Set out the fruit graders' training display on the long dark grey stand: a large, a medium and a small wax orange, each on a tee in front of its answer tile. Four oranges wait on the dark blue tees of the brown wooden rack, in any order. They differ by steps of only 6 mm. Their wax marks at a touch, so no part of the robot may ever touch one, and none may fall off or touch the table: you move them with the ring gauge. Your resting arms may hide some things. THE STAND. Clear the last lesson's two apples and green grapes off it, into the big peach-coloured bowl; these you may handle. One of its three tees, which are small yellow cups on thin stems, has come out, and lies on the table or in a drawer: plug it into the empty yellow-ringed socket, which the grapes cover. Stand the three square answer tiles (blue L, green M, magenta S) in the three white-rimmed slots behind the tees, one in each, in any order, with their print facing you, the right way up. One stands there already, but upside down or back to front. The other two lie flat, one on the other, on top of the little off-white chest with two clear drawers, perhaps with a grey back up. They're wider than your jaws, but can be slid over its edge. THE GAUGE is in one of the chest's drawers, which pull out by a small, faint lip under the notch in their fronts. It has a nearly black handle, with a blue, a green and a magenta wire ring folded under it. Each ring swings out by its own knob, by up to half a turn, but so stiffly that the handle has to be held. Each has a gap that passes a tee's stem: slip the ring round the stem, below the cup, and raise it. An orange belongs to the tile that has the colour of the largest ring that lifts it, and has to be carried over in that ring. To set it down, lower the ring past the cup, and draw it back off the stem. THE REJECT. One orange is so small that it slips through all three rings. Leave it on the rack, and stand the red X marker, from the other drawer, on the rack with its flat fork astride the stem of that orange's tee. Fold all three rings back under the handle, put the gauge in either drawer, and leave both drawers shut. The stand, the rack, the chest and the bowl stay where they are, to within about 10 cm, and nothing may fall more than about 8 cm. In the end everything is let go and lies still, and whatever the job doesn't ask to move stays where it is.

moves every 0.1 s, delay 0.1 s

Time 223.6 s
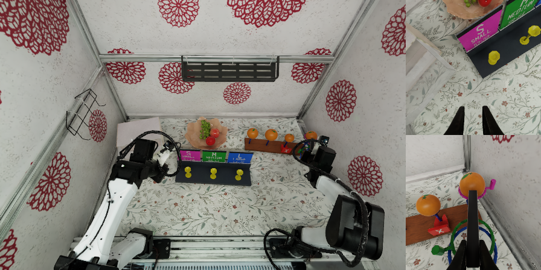C551 R633682375536547580591500459014 L461666346521583552581516443021

R488497477496498502490
R485501471493496503490
R477498470491490504490
R471494470490485504490
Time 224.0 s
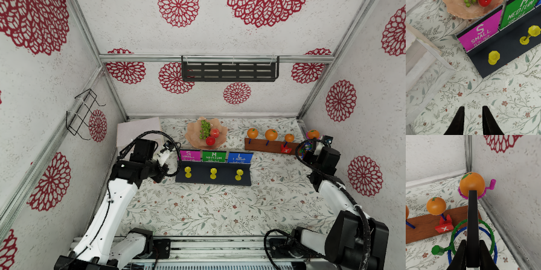C551 R631675370535545582592501460014 L461666346521583552581516443021

R461483475492478502490
R452472481496472500490
R443470488498469499490
R437476491499467499490
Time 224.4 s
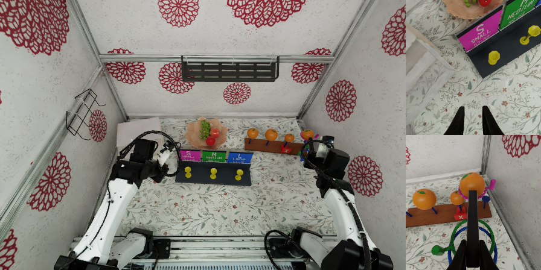C551 R621665364519547586597502477014 L461666346521583552581516443021

R431489494497468499490
R427497494496469500490
R427499492496474499490
R430497489497479499490
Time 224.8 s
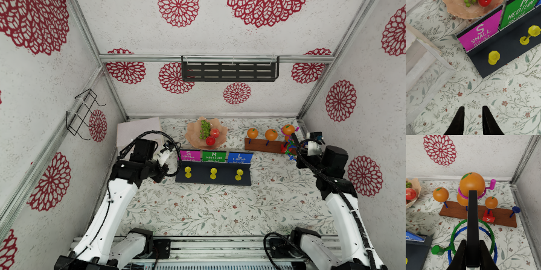C551 R604658363496546589600501504014 L461666346521583552581516443021

R434495485498484499490
R439495483499490499490
R443496482499494499490
R445497481499497500490
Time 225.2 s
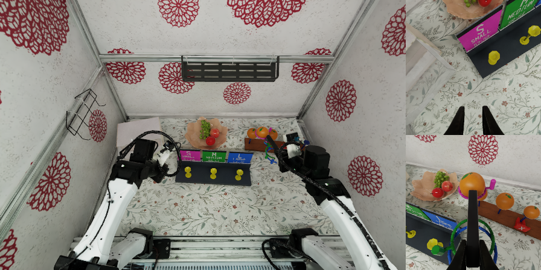C551 R579656359473547584595501530014 L461666346521583552581516443021

R447496481500499500490
R447495480501500501490
R445496481501500501490
R442497482501499501490
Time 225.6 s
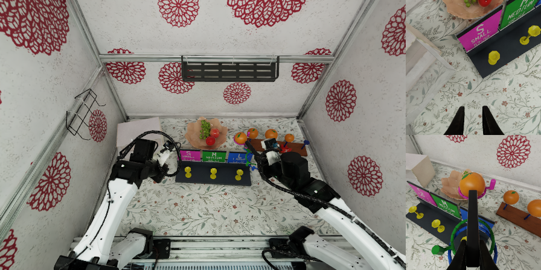C551 R554654349461547579590501544014 L461666346521583552581516443021

R440498483501497501490
R438497484502495502490
R436496486503492503490
R432495486504490505490
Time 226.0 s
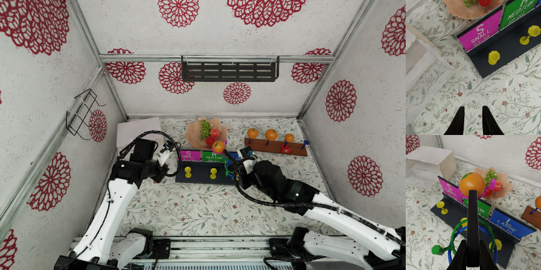C551 R532656341452549573584501555014 L461666346521583552581516443021

R439499491505490505490
R445501494505490506490
R455508499505492506490
R458512501505492506490
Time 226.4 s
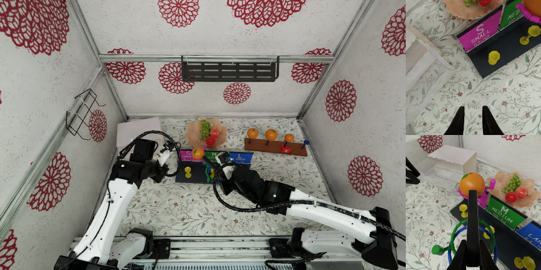C551 R514659337443548567577502564014 L461666346521583552581516443021

R464520502505492505490
R471530504504492503490
R483542504503494500490
R491547506502496498490
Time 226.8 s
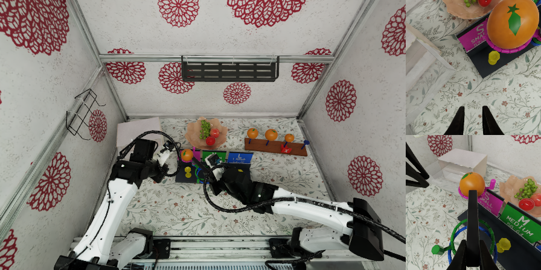C551 R504665339437544564572504569014 L461666346521583552581516443021

R497543505501497498490
R501536506501499498490
R502528504
R502524502502499499490
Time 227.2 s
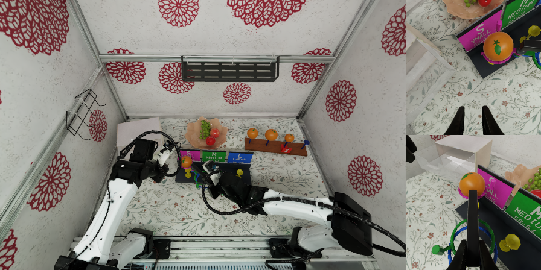C551 R504678340437547562571503571014 L461666346521583552581516443021

R501520501
R501517501
R501512501
R502511500
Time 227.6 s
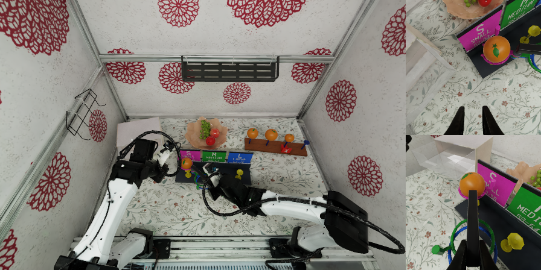C551 R503681340436546561570503571014 L461666346521583552581516443021

R503512500
R503513500501500497490
R503513500500500497490
R503511500500500497490
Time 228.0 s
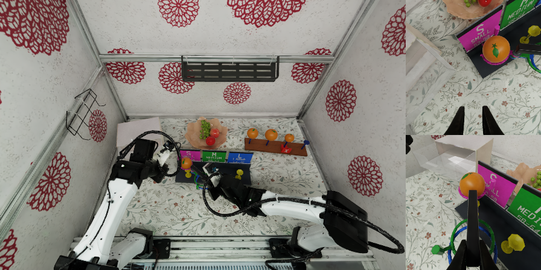C551 R503682340436546562570502571014 L461666346521583552581516443021

R502506500
R501502501
hold
hold
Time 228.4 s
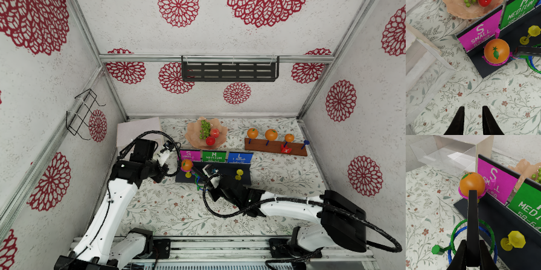C551 R504684340436547561570501572014 L461666346521583552581516443021

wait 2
R501501500
hold
R501504501
R501506501
R501510501
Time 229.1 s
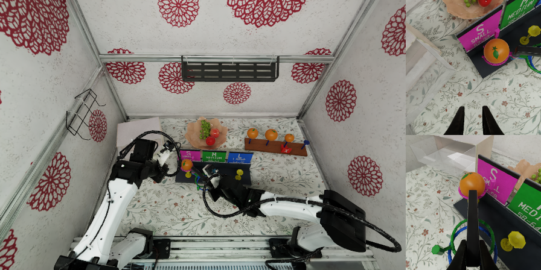C551 R504684340436547561570501572014 L461666346521583552581516443021

R500512501
R500513501
R499513501
R499513501501501502490
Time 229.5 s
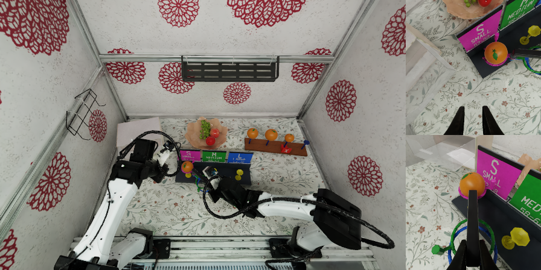C551 R504689340437548561570501572014 L461666346521583552581516443021

R498513501
R499517501
R499520500
R499520498
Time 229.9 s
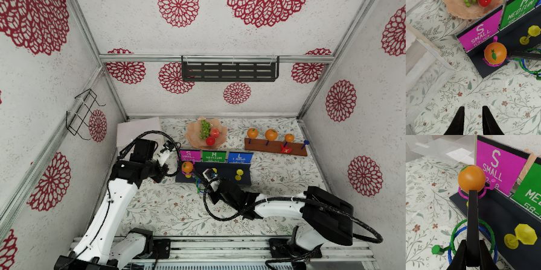C551 R504694341437547562570501571014 L461666346521583552581516443021

R499519496501499501490
R501513494
R503509493
R506503490
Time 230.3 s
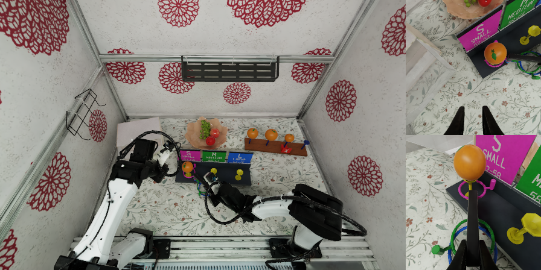C551 R505701340438548562571500571014 L461666346521583552581516443021

R507501488
R508500486
R508496485
R504491489
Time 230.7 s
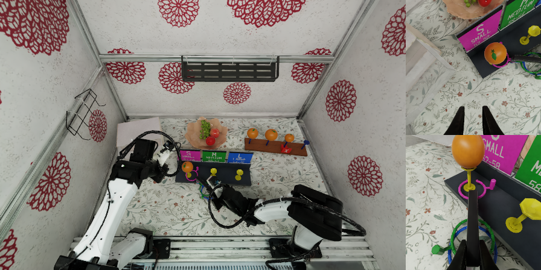C551 R509704338438549562571500571014 L461666346521583552581516443021

R504491490
R503492491
R505493489
R503494491
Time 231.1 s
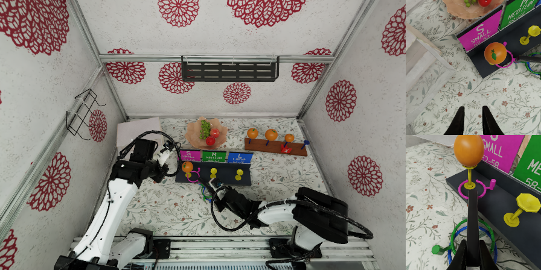C551 R511704336438548562570499571014 L461666346521583552581516443021

R503494491
R503494491
R503494491
R502494492
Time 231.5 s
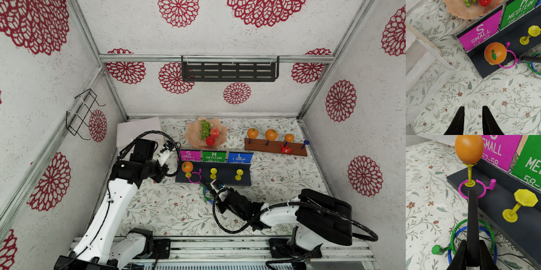C551 R512704334438548562570499571014 L461666346521583552581516443021

R501495493
R501496493
R500495494
R499494495
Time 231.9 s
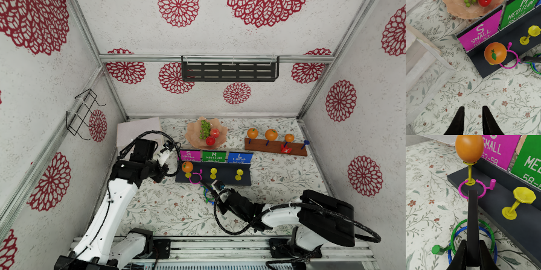C551 R513703333438547562570499571014 L461666346521583552581516443021

R499494495
R499495495
R499496496
R500499498
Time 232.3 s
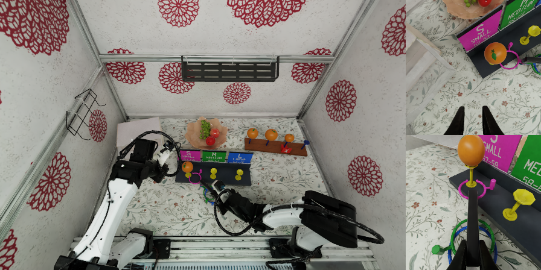C551 R513702332437546562570500572014 L461666346521583552581516443021

R501502499
R501503499
R501503499
R501503499
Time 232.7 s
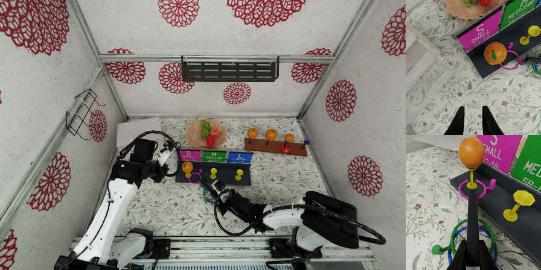C551 R513701332436545562570501571014 L461666346521583552581516443021

R501502500
hold
hold
hold
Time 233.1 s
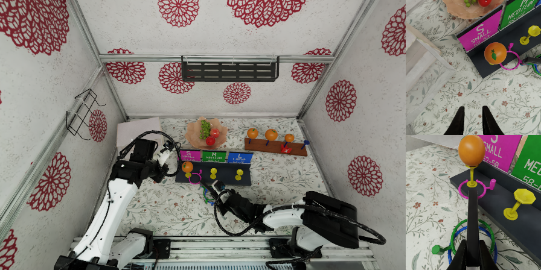C551 R513702332437546562570500571014 L461666346521583552581516443021

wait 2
R501499498499500499490
R501499497498500498490
R503498492497500496490
R504497488495501495490
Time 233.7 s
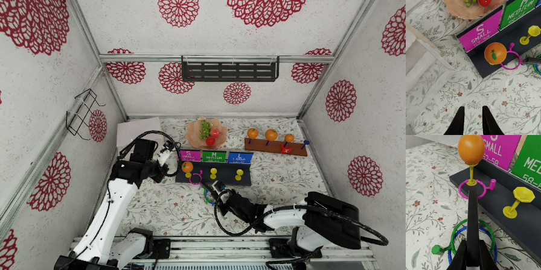C551 R514702332437547562570500571014 L461666346521583552581516443021

R505494482494500492490 L501501499500501501500
R505491480493499490490 L502501498499503502500
R506489480496491486490 L506502495499508505500
R508491480498483483490 L510502493498514508500
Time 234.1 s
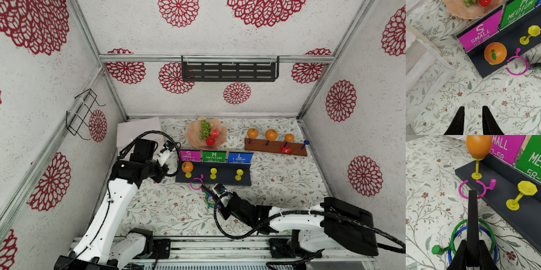C551 R515699326439554558568499573014 L461666346521583551580516442021

R510493480504471482490 L519503489497524512500
R509492480508461482490 L524503486497532516500
R511489485513456485490 L531503481497539519500
R511486486517452488490 L533503478497544521500
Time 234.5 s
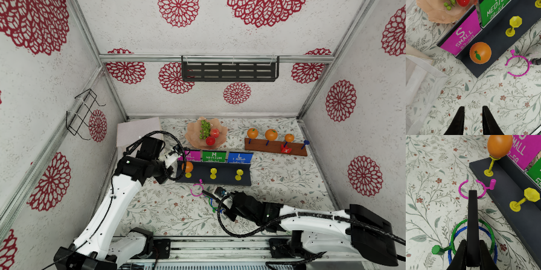C551 R519695321436561546549487586014 L469666343524586544562521425021

R510485485521450493490 L534503475498547521500
R509484483524448497490 L531504473498548521500
R509485482528449501490 L529504470499548521500
R511487480530450503490 L527504469499549521500
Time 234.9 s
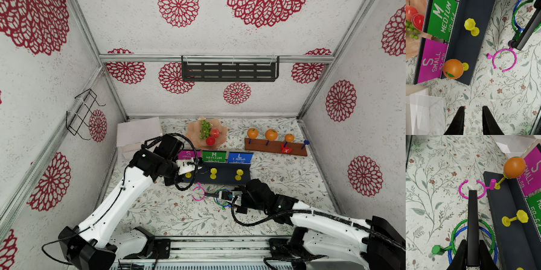C551 R524689322425558531512466593014 L482665336527591531516527405021

R512487480533452507490 L525504467499549521505
R511484481534454510490 L522504466499549520505
R511483482536457513490 L519504464500550520506
R510482483537460516490 L517503463500550519500
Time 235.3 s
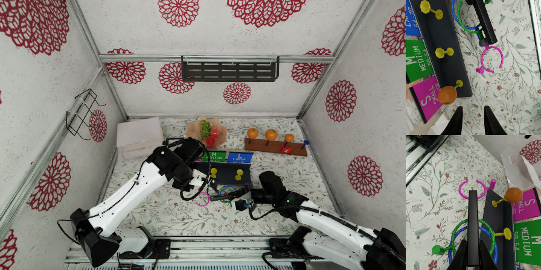C551 R530686322414549516481440578014 L494665327524595518464526410026

R510484485533467516490 L515503464500547518506
R509485487529473515490 L514503466500544516500
R506489489521480512490 L509504472500535513500
R504493491513485509490 L506504477500528511500
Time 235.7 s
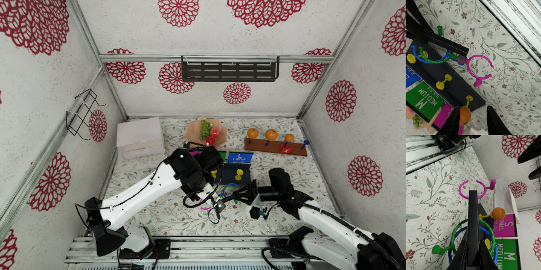C551 R534683321407537508472419552014 L502664318519598510427521435032

R501496491507489506490 L501507486500517508500
R500498492502492504490 L499510492500510507500
R500498492500494503490 L496515496500506506500
R500499493499495503490 L495519497500504506500
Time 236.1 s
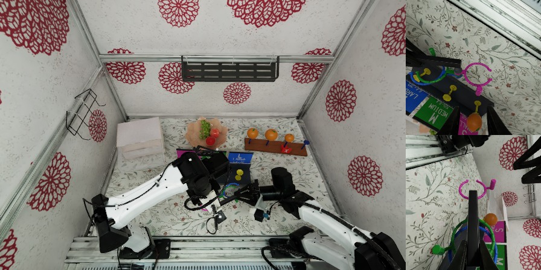C551 R535681321405531504473412539014 L505664313516598507414518452032

R500500494498495503490 L494521497499503506500
R500500494498496502490 L495519497499502505500
R500499495498496502490 L496513498500502504500
R500499496498497501490 L495510498500501503500
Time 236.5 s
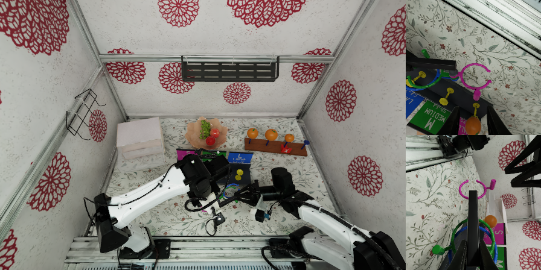C551 R535681320405530502473412538014 L505668312514599506413515454032

R500500498 L495508498500501503500
L494508497499501504500
L494507497499501504500
L494507497499501504500
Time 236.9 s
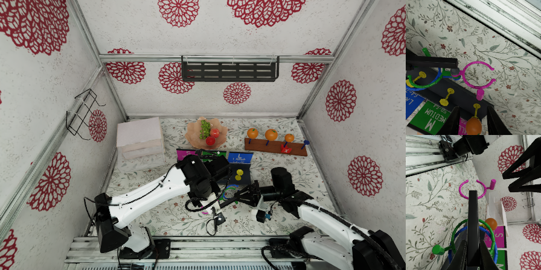C551 R535681319404529499473412539014 L505669312514599507413515454032

L494506497500501503500
L496504498
R500498501 L498502498
R500498502
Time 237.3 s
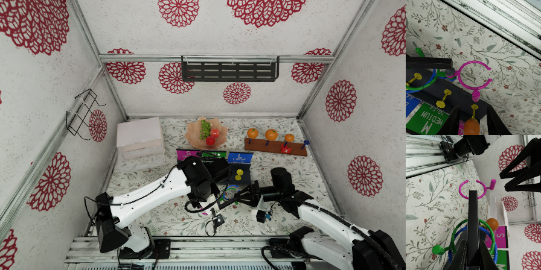C551 R535682319404529499473412540014 L504671312511599506412513454032

R500498502
R500498502
R499498501
hold
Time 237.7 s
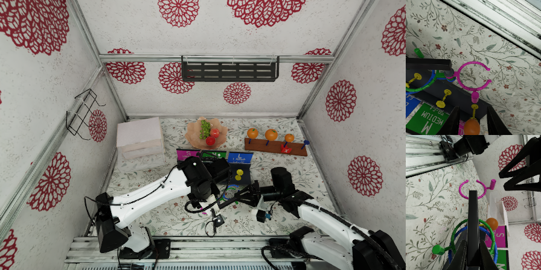C551 R535681319404529499473412540014 L504671312511599506412513455032

hold
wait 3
L500502500
L501503501
L502508501
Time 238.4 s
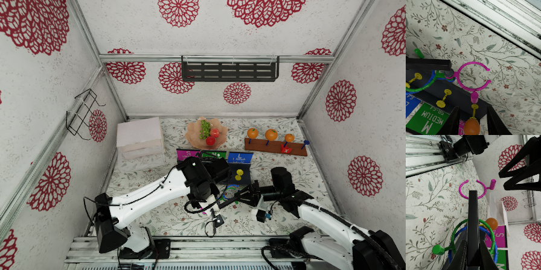C551 R535681319404529499473412539014 L504671312511599507412513455032

L503510501
L503510501
L503508501500500498500
L504507501
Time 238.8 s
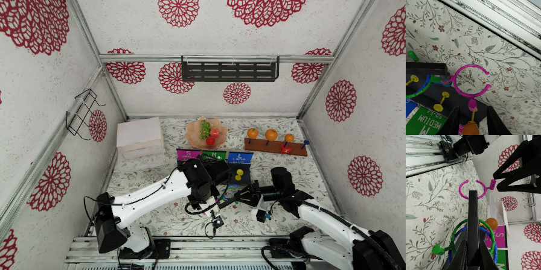C551 R535681319404529499473412539014 L504674311511599506412512455032

L503507500
L503506500
L503505500
L503505500
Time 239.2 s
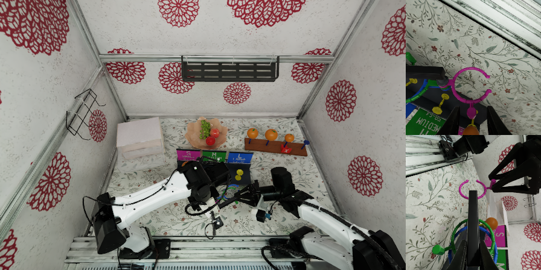C551 R535681319404529499473412540014 L504676311511599506412513455032

L503503500
L502501500
L502499500
hold
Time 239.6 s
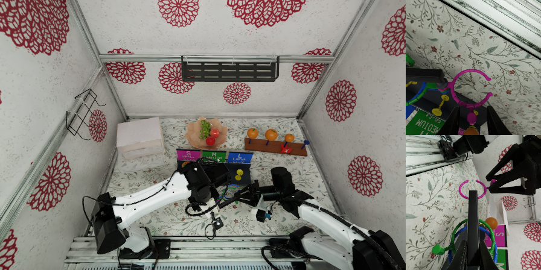C551 R535681319404529499473412539014 L504678312512599506412513455032

hold
hold
L501499499500499499468
L501499499500499499468
L501500500500499499486
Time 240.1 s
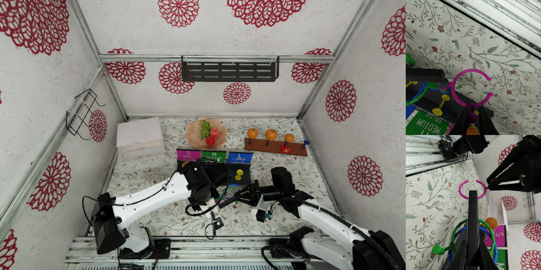C551 R535681319404529499473412539014 L505678312512599507412514455012

L500500499499499500491
L500500499499499500491
L500500499499499500491
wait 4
R501499501498502500490 L504499501500499496491
R502498501495504501490 L507497503500499492491
R505494502492507502490 L510494505500498484491
R506492503488510502490 L513492505499498479491
